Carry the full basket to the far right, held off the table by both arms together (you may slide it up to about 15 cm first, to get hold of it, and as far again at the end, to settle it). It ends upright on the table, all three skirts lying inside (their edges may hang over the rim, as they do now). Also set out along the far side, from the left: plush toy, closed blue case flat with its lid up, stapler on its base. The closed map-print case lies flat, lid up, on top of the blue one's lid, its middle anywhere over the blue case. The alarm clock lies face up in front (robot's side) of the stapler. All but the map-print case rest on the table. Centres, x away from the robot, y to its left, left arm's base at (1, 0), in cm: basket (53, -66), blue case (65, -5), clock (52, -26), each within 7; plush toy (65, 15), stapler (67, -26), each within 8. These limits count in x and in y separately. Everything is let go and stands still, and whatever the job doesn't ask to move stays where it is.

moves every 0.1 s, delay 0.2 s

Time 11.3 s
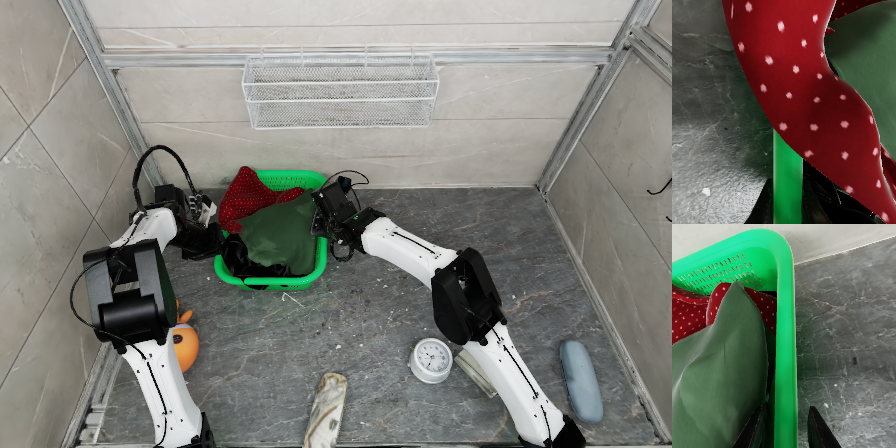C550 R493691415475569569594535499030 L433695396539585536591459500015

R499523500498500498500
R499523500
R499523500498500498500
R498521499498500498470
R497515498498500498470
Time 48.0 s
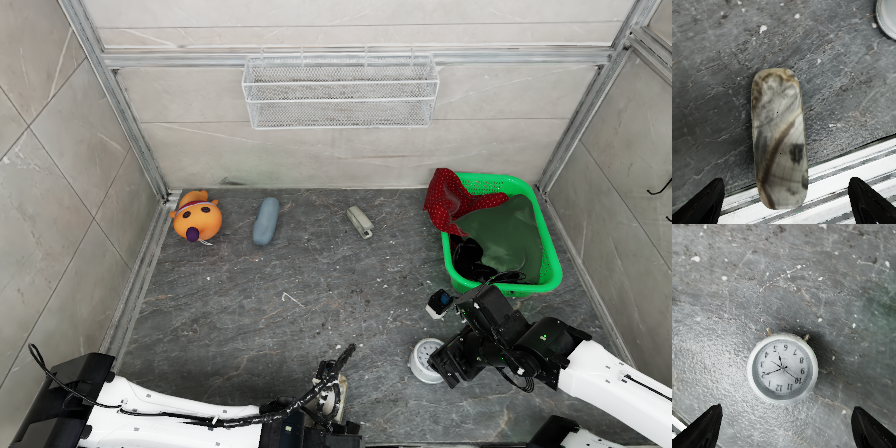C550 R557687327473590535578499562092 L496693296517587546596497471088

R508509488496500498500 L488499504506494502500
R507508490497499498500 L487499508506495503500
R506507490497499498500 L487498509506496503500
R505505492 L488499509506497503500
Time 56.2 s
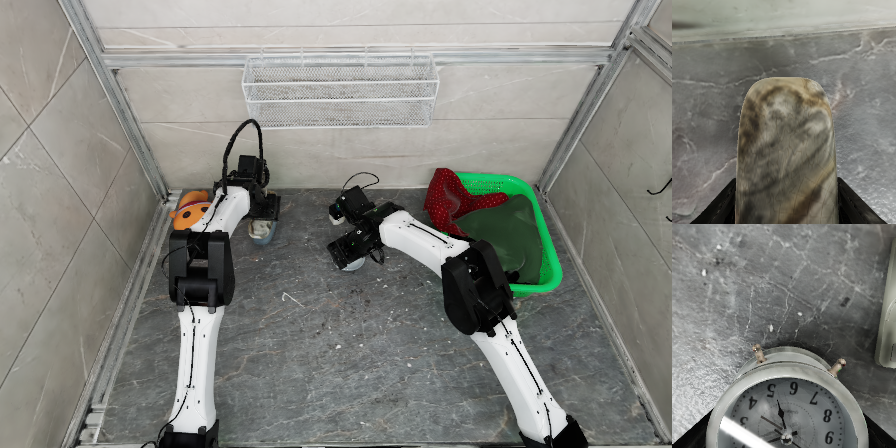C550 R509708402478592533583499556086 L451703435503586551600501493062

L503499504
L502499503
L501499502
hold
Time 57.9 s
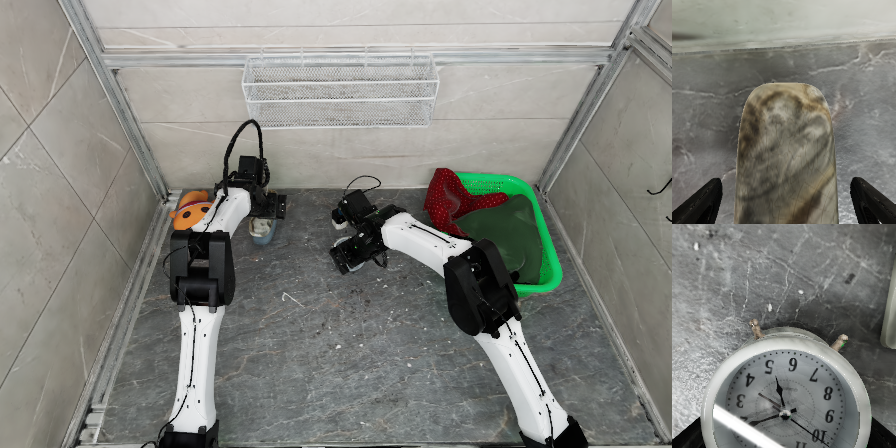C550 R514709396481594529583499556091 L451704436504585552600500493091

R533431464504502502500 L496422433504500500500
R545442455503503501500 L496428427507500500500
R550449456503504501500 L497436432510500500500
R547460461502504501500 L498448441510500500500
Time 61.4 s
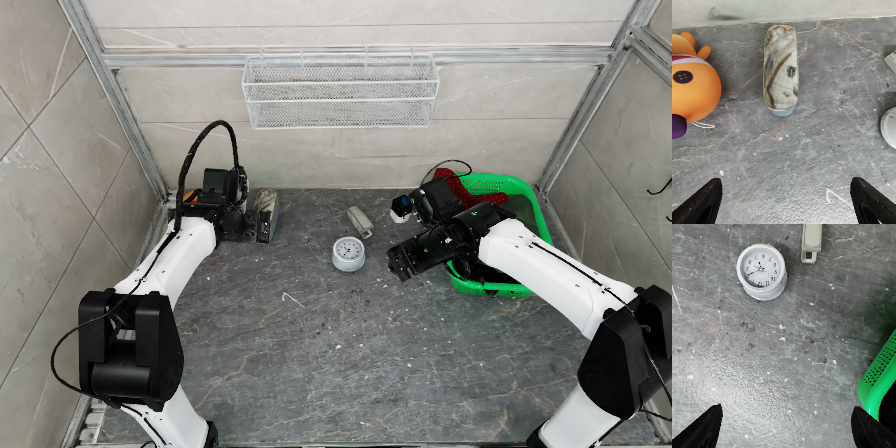C550 R540670371478589539586499551091 L450671393504580559600500493091

done
